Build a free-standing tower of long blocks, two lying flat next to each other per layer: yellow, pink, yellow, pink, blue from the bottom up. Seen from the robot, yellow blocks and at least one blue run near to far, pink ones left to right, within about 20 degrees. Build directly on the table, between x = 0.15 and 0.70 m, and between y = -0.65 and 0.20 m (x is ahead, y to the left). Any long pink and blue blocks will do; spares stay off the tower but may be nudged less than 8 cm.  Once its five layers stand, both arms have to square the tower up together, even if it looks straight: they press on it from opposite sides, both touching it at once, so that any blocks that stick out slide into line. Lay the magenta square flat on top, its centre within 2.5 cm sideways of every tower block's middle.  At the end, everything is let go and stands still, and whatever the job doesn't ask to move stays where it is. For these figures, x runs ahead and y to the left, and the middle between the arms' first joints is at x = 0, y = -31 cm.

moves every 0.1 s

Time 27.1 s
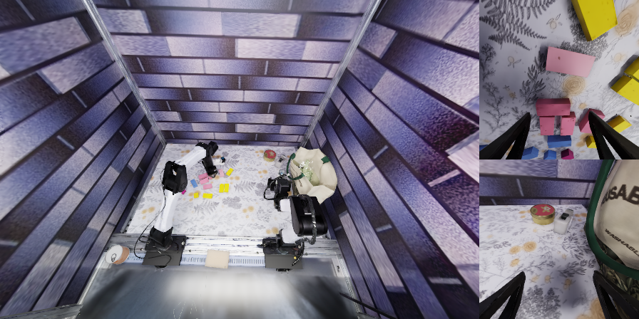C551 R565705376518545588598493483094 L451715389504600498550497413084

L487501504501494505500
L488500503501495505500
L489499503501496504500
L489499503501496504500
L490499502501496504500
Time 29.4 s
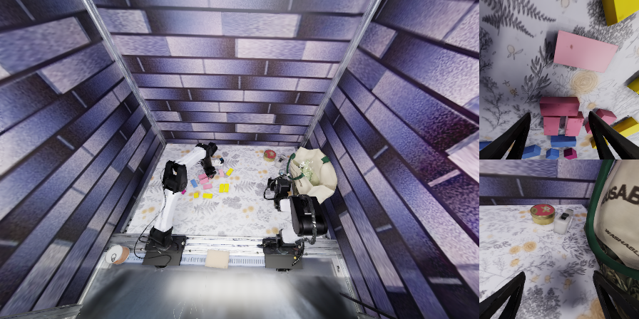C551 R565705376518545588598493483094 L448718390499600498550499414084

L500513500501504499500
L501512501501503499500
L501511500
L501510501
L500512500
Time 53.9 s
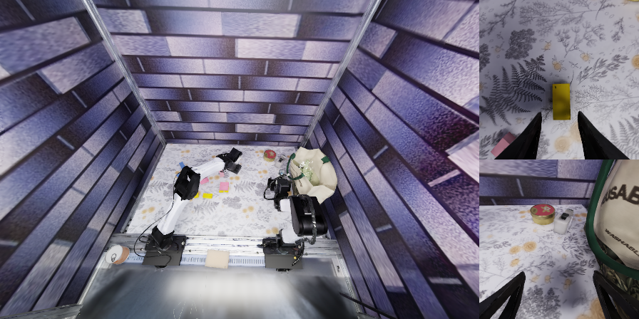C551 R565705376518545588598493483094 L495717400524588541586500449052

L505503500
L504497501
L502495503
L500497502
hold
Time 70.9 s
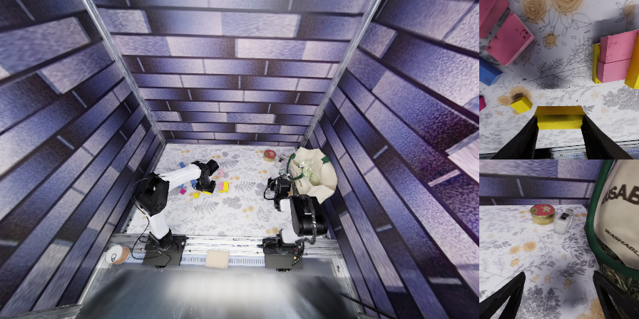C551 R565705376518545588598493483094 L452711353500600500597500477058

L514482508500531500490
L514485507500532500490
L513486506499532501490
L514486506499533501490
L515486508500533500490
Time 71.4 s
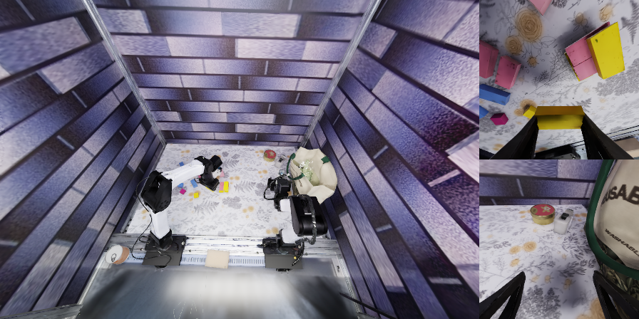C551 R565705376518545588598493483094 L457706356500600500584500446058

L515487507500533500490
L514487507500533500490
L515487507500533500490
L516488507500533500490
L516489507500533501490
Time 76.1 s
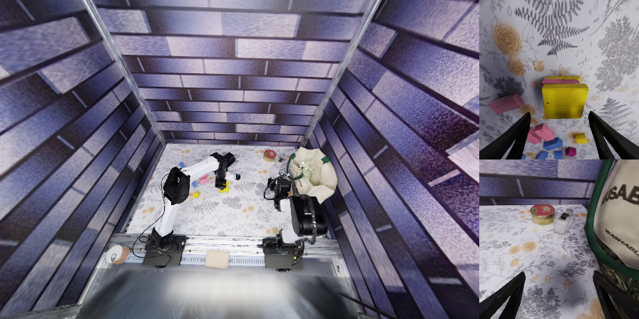C551 R565705376518545588598493483094 L473709367501600501499501400084

L493467505499496499500
L490471513499493498500
L488483523498490497500
L485495530497488496500
L484509532496487496500
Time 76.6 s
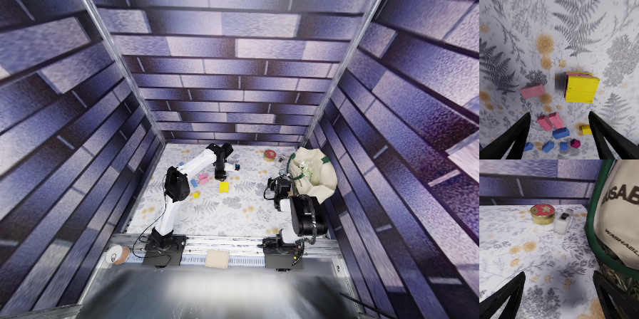C551 R565705376518545588598493483094 L472700377506600505507505400084

L486514530496487496500
L490515530497488494500
L493515529498488493500
L495510520498491494500
L496512517498491495500
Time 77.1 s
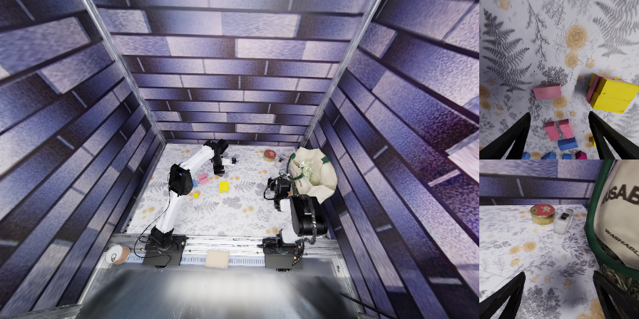C551 R565705376518545588598493483094 L468706389510599504519502402084

L498512515499492495500
L499514515499492494500
L498513514499493495500
L498512512500493495500
L499511509500494495500
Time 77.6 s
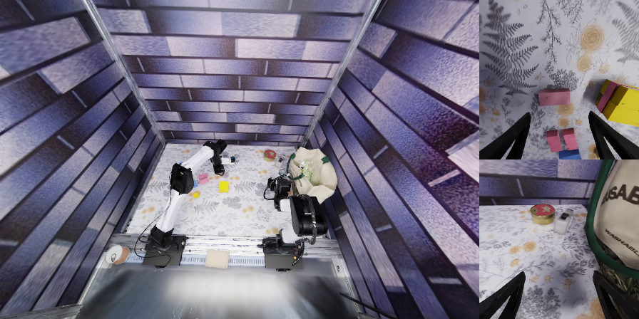C551 R565705376518545588598493483094 L468711393514599504526500403084

L500510506500494495500
L499511504499494496500
L498509504499494496500
L497508505500494496500
L497507503499494496500
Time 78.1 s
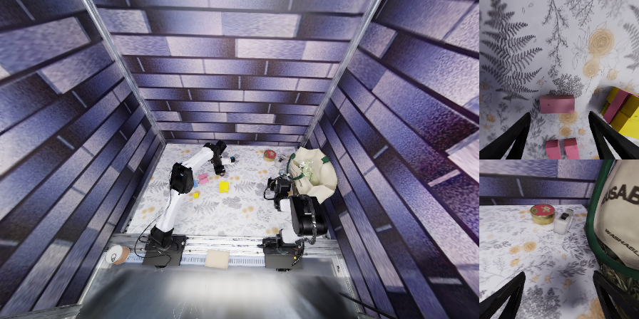C551 R565705376518545588598493483094 L469715394517599505530499404084

L497504502499495497500
L498499502500496497500
L498498501500497498500
L497499500499497498500
L497498500499498498500
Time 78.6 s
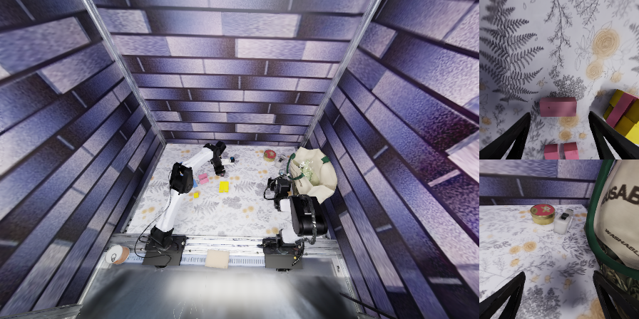C551 R565705376518545588598493483094 L469717394518598505532499405084

L497497500
L498497500
L500496500
L501495500
L501494501
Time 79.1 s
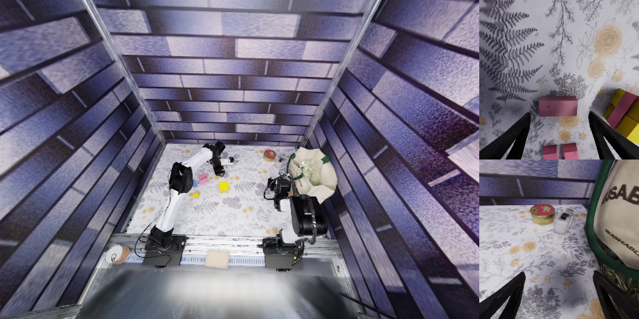C551 R565705376518545588598493483094 L468717394519598503533497406084

L501494501
L501494501
L501494501
L501495501
L501496501
L501498501
hold
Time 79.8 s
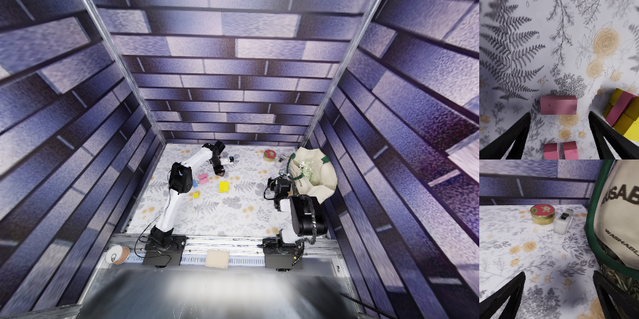C551 R565705376518545588598493483094 L468716394519598504533498406084

hold
L501505501
L501509502501502500500
L500513501
L500513499
L499515497
L499515498
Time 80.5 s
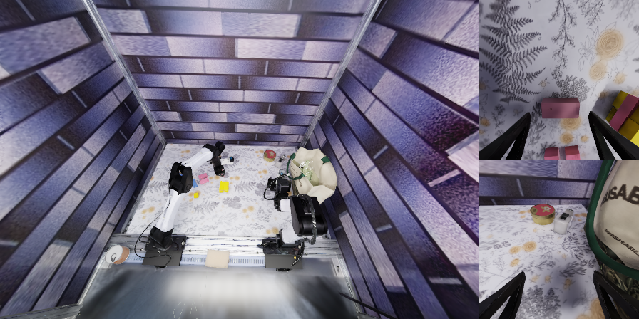C551 R565705376518545588598493483094 L468718395520598506533499406084

L499517498
L499515498
L499516497
L498517496
L498517496498502502500
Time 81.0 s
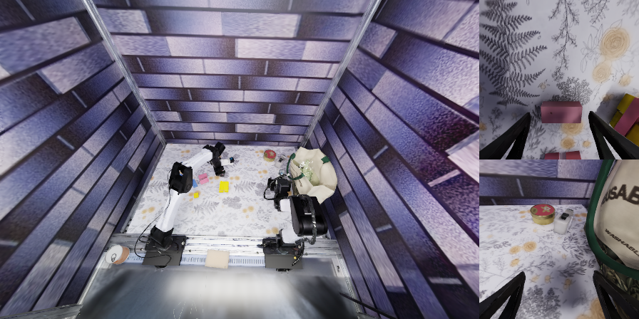C551 R565705376518545588598493483094 L468720395520598506533499406084

L498514496
L498512497
L498512497
L498512497
L498512496
L497512497
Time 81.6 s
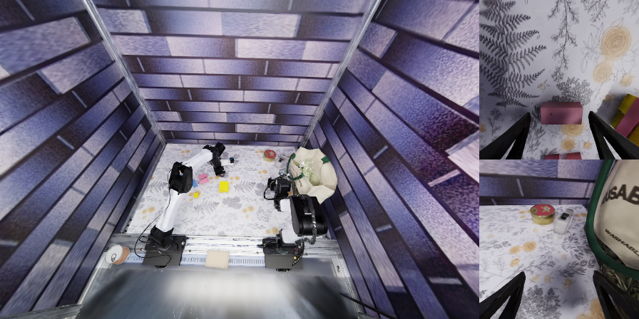C551 R565705376518545588598493483094 L468720395520598506532499405084

L497511497
L498509498
L498508498
L498508498
L498507499
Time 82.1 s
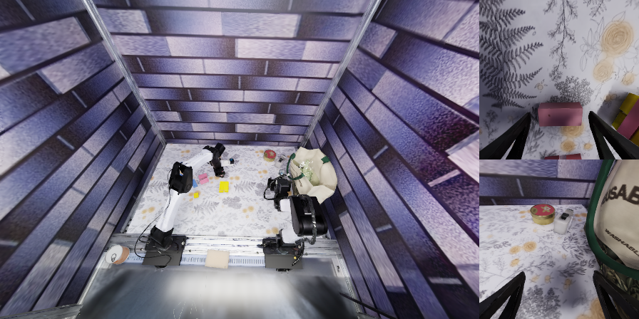C551 R565705376518545588598493483094 L468721395519598505531499405084

L499506499
L499504499
hold
hold
hold
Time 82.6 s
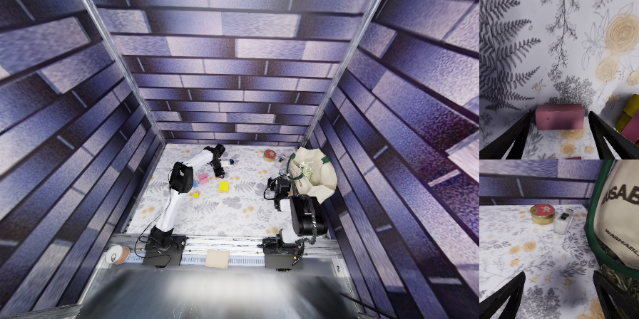C551 R565705376518545588598493483094 L468723395519598504531498405084

L500499500500500500466
L500499500500500500466
L500499500500500500483
L500499500500500499493
L500499500500500499493
L501499500500500500493
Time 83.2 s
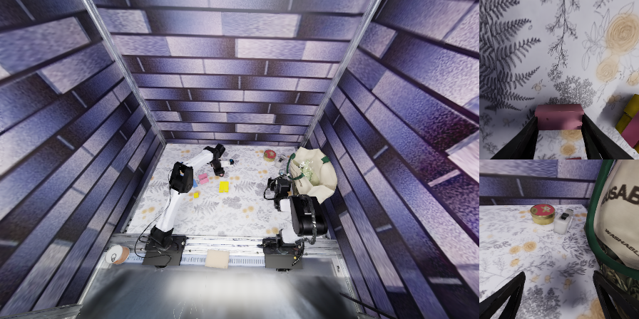C551 R565705376518545588598493483094 L468723395519598504531498405058

L501488500500500500460
L501478500
L501467502
L501461502
L503463488500493501490
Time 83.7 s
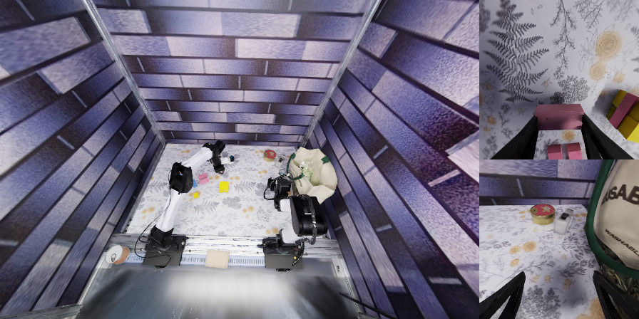C551 R565705376518545588598493483094 L468715396520598507532500405058

L505468473499487503490
L507470461499480505490
L513461461503476504490
L515457465507473503490
L513460469508470502490
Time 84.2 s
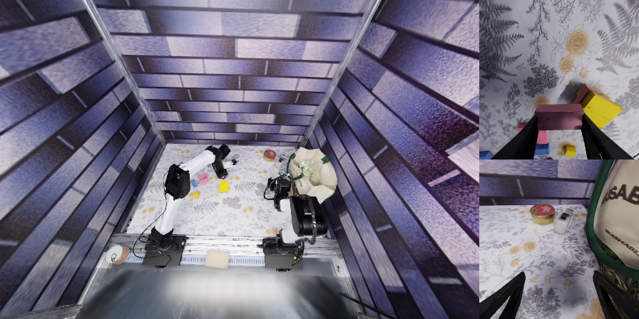C551 R565705376518545588598493483094 L472708379510599506549500413058

L510470470508468502490
L509479473508470502490
L506484480508474501490
L504492490509475500490
L502496498509476500490
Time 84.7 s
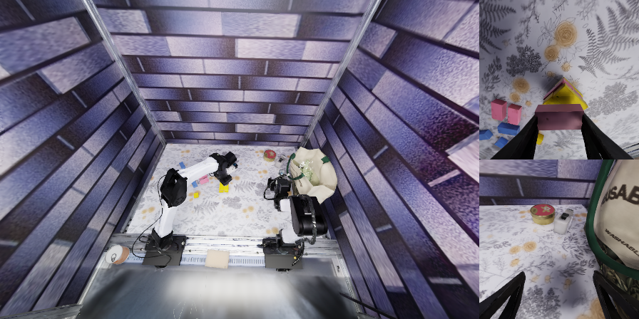C551 R565705376518545588598493483094 L476707367502599511571507430058

L501498501509478500490
L501494504509483499490
L502490505507472495490
L502486505507459491490
L501484506506448489490
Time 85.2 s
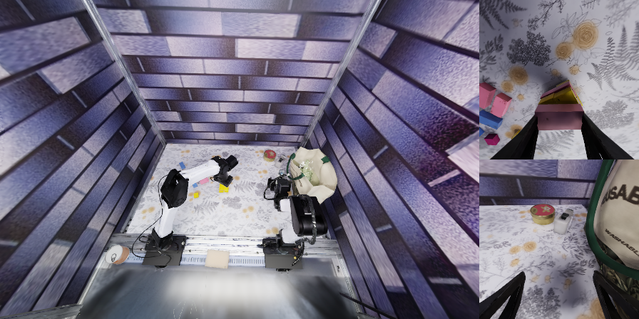C551 R565705376518545588598493483094 L476710367498599515590508456058

L500485505506442488490
L500488505505456491490
L500491504505472493490
L500494504505485496490
L499495503505491498490
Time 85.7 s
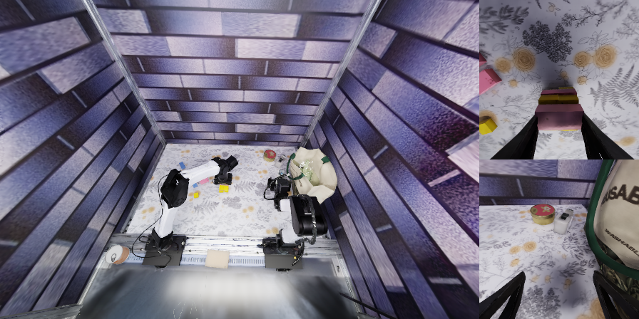C551 R565705376518545588598493483094 L477711367499599516600502495058

L500494504505494498490
L500495505505496498490
L500494504505497499490
L500492504504497499490
L500492504504498499490
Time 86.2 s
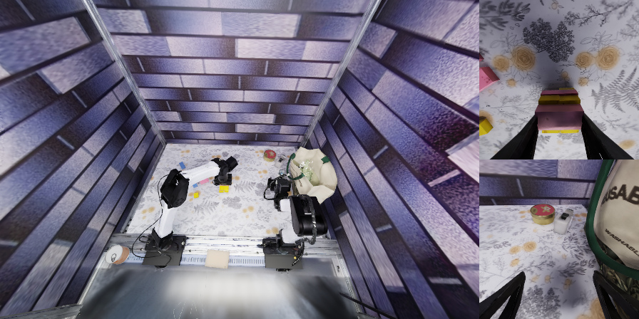C551 R565705376518545588598493483094 L477712368499599516600501497058

L500492504504498499490
L500492504504498499490
L499492504504498500490
L499492503503498500490
L499492503503498500490
L500493501
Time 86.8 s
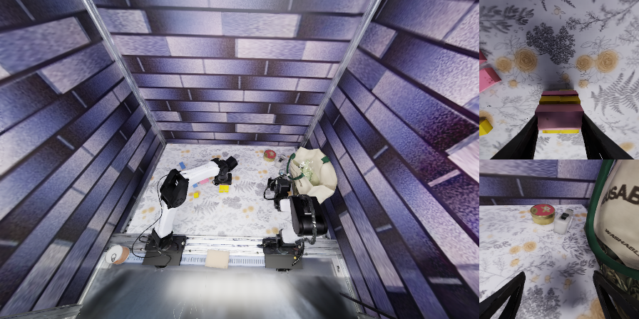C551 R565705376518545588598493483094 L476712368499598519600501499058

L500494501
L501496499
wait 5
L500500503
L500500506
L500500506
L501500505
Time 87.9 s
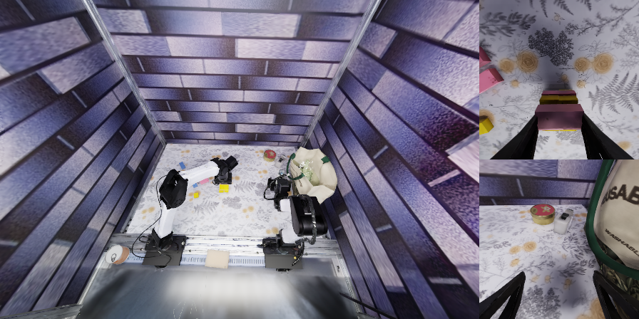C551 R565705376518545588598493483094 L477710369499598520600501500058

L502501504
L501501504
L501501504
L501501504
L501502503
L499504501
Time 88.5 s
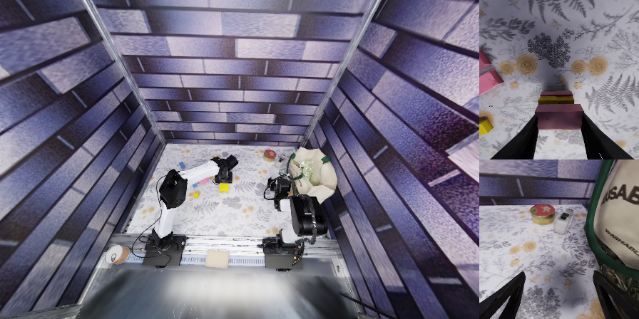C551 R565705376518545588598493483094 L478709370501598522600499500058

L498506500
L498506499
L498506499
L499504499
hold
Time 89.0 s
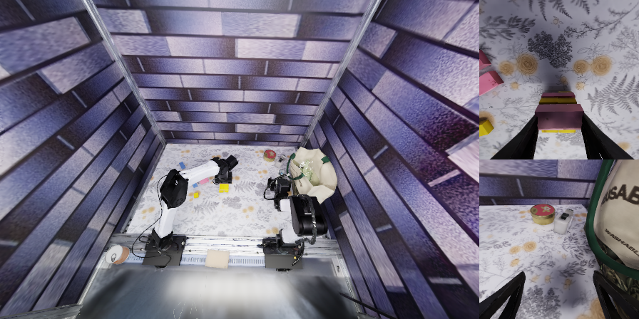C551 R565705376518545588598493483094 L477710370500598521600500500058

hold
hold
L500504500500499500504
L500507500
L500506500500499500527
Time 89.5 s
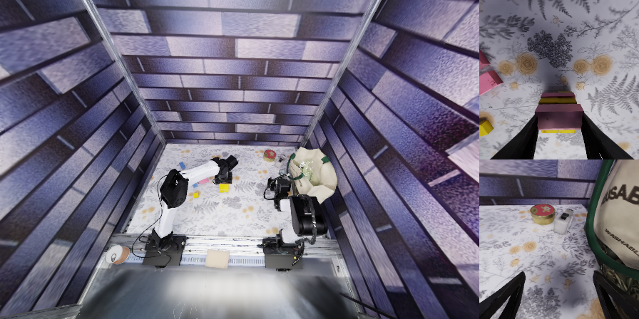C551 R565705376518545588598493483094 L477711370500598520600501499062

L500505499500499500527
L499503499500499500517
L499501499
L499493499
L500485499
L500474500
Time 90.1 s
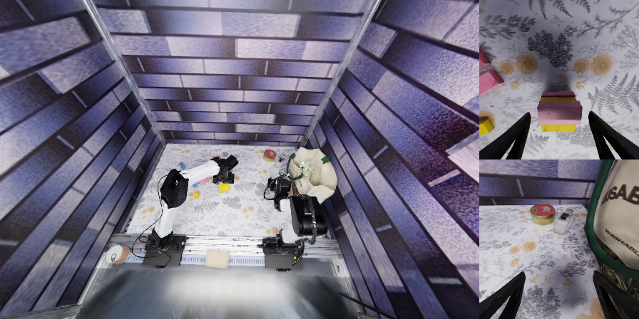C551 R565705376518545588598493483094 L477709370499598520600501499084

L501466500
L488468501498496499496
L475473501496492499500
L462484502494489499500
L458488503494487498500
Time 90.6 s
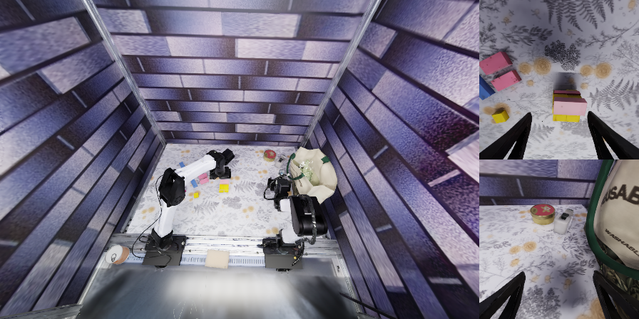C551 R565705376518545588598493483094 L471703373498599516600501507080

L460490502496487496500
L461494500496488496500
L463499499496488497500
L465502502496487497500
L466505503496487497500
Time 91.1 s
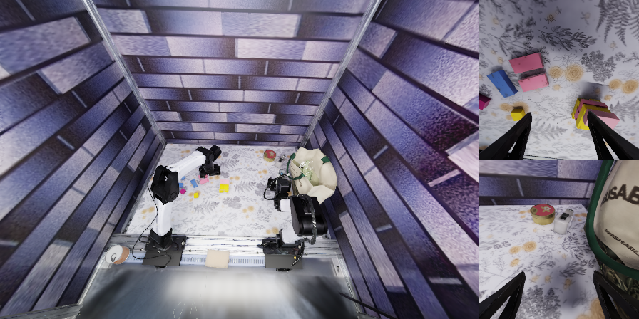C551 R565705376518545588598493483094 L454705376498600507597500523080

L468507503497487497500
L479504501499491497500
L485507500499492497500
L489507501500493497500
L490509501500493498500
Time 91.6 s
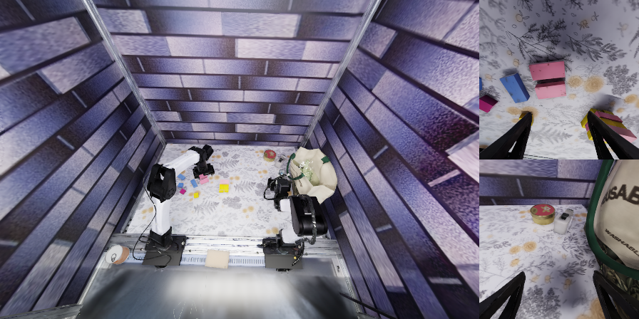C551 R565705376518545588598493483094 L445709378499600503594500533080

L489509501499493499500
L492509501499493499500
L495511500499493499500
L497514498498493499500
L497515497497493500500
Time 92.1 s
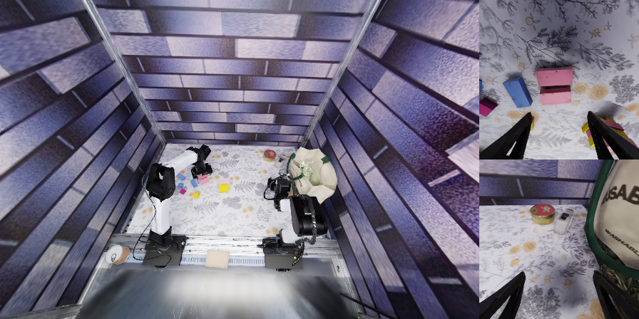C551 R565705376518545588598493483094 L442711379500600502592499539080

L497515497497494500500
L497514497497494500500
L498511497498495500500
L499509496498495500500
L499507496498496500500
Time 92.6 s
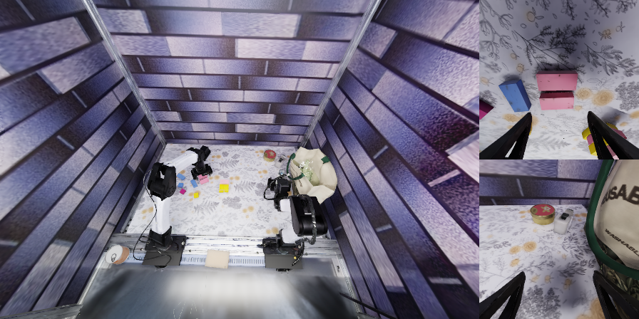C551 R565705376518545588598493483094 L441714380500600501590500543080

L499506496499497500500
L499506496499497500500
L499505496
L499503496
hold
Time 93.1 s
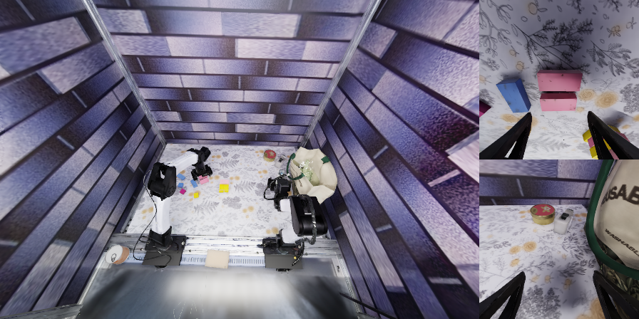C551 R565705376518545588598493483094 L441715379500600499589500545080

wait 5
L500498500
L500498500
L500498500
L500498501
L500504501
L501508500500501500500
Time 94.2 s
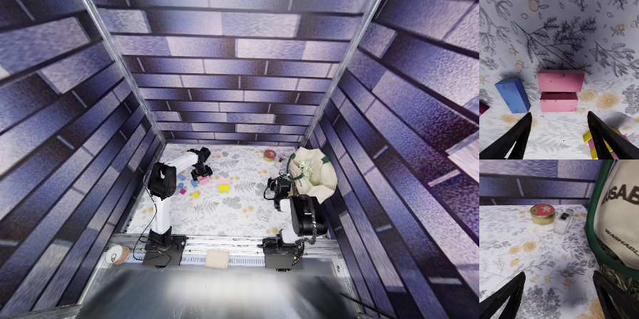C551 R565705376518545588598493483094 L441716378500600499589500545080

L501511500
L501509501
L501510501
L501512501
L501514500
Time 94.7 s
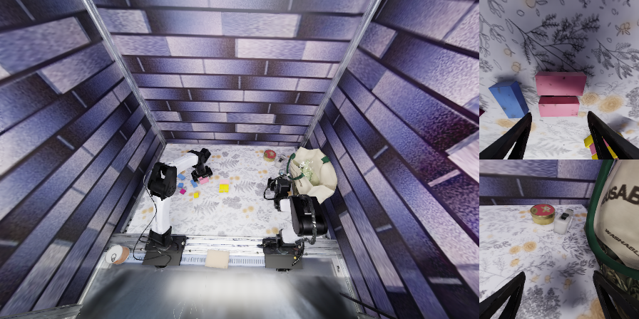C551 R565705376518545588598493483094 L441718379500600500589500545080

L501513500
L500514500
L500515500
L500514499
L500513499
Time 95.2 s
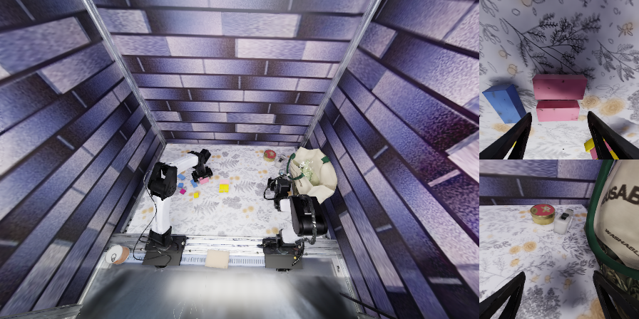C551 R565705376518545588598493483094 L441720379501600501589499545080

L500511498
L500511498
L500511498
L500510498
L500509498
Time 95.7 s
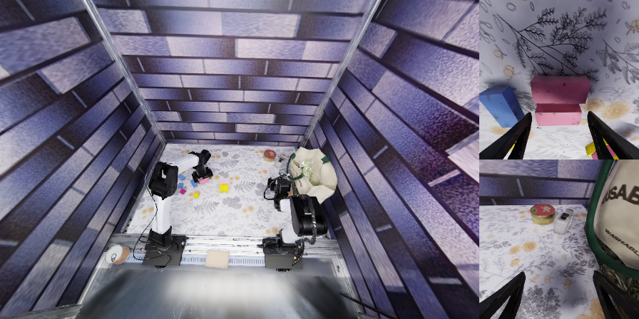C551 R565705376518545588598493483094 L441722379500600500589500545080

L500505499
hold
hold
hold
L500500500500501500470
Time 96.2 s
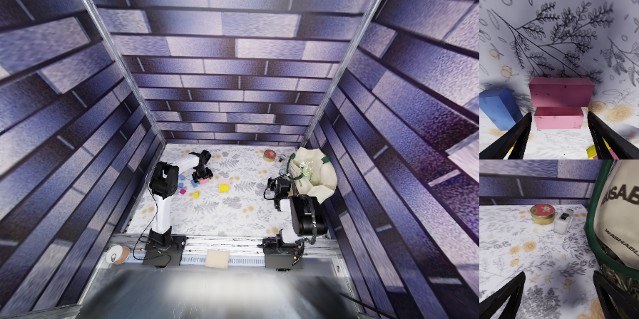C551 R565705376518545588598493483094 L441723379500600499589500545073

L500500500500501500470
L500500500500501500485
L500500500500501500493
L500500500500501500493
L500500500500500500493
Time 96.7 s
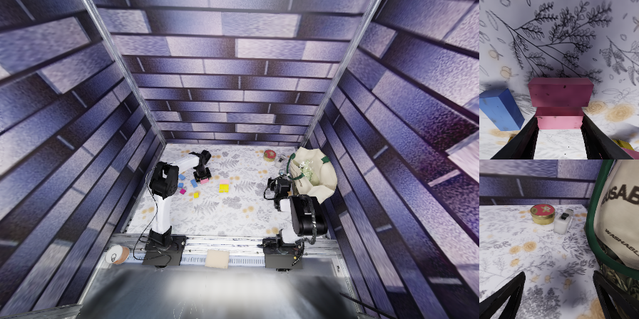C551 R565705376518545588598493483094 L441723378500600499590500544058

L500490500500500500460
L500480500
L500469500
L501459501
L509454497502504500490
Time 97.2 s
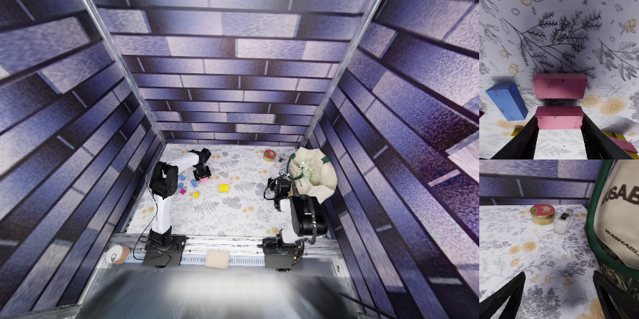C551 R565705376518545588598493483094 L441718379499600498590502544058

L516451491502507500490
L525452485502510499490
L533453481502512499490
L535458479502513499490
L535462479502512499490
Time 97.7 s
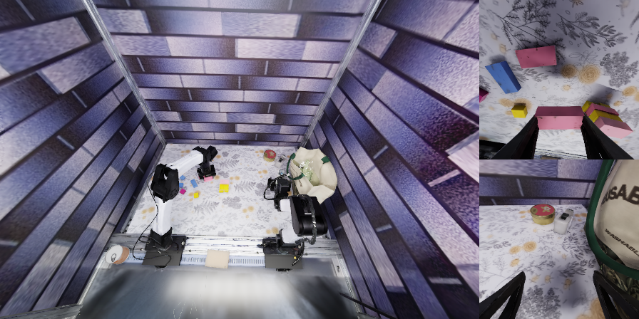C551 R565705376518545588598493483094 L452708373499600498595502531058

L535465479502511499490
L535466479502511499490
L536468479502511499490
L536472478502511499490
L536480478501511499490
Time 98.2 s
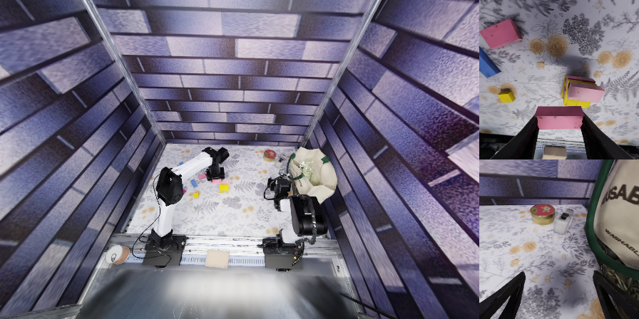C551 R565705376518545588598493483094 L468700365499600499599501514057

L535489478501510500490
L523493485500506500490
L515505490500506500490
L510512494500507500490
L506517497500505500490
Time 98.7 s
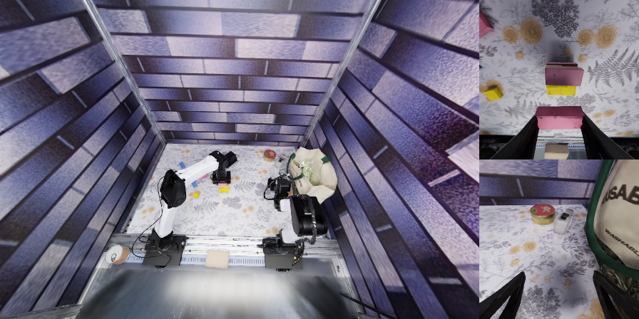C551 R565705376518545588598493483094 L476701359500600499600500503058

L504520499500504500490
L504515500
L504512502
L504510503
L503507502
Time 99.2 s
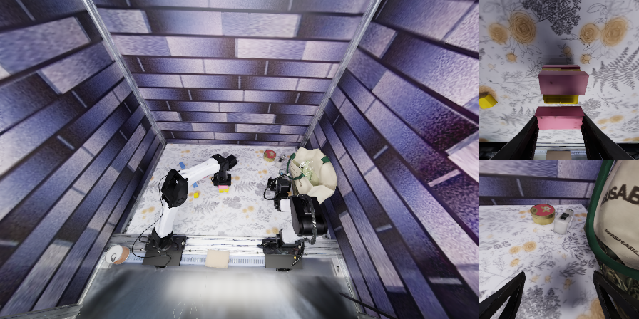C551 R565705376518545588598493483094 L476707359499600499600501501058

L503507503
L502506505
L502505506
L502504507
L502502509
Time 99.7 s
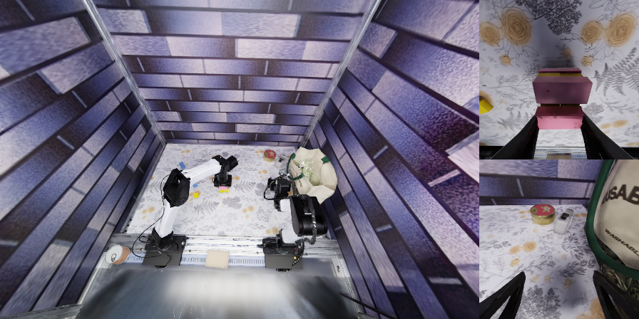C551 R565705376518545588598493483094 L476710360499600498600501500058

L502499510
L502496510
L502494509
L503494507
L503494506
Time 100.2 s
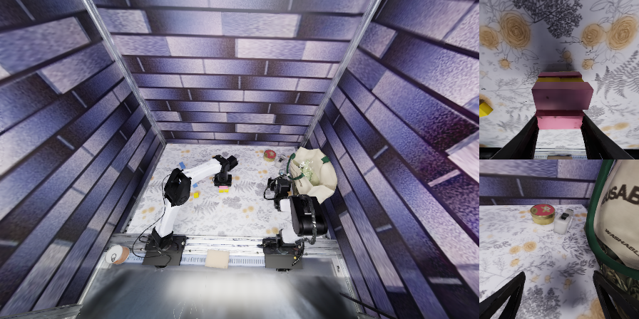C551 R565705376518545588598493483094 L476711361499600498600501499058

L502495506
L502495505
L502496504
L501497503
L500498501
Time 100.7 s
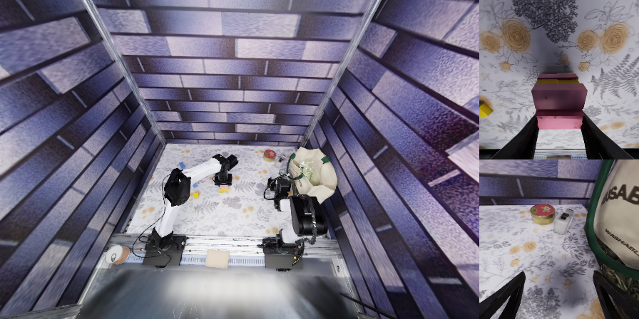C551 R565705376518545588598493483094 L477710362500600499600500500058

hold
hold
hold
L499503501500499500504
L498506503
L498506503
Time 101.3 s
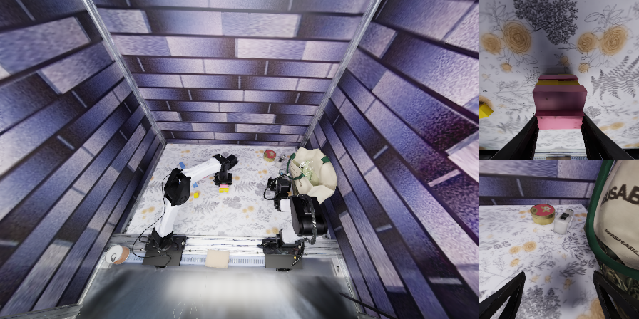C551 R565705376518545588598493483094 L477710363500600500600500500058

L498506501
L499505499499500501527
L499504498499500501527
L499503498499500501517
L499501498
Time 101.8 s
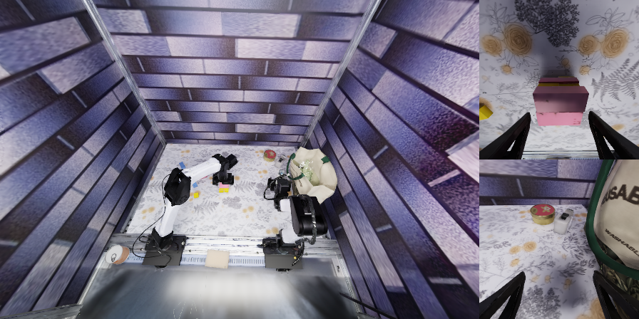C551 R565705376518545588598493483094 L477711363500600500600500501084

L499492498
L499484499
L499473499
L499468498
L482477499498503502500
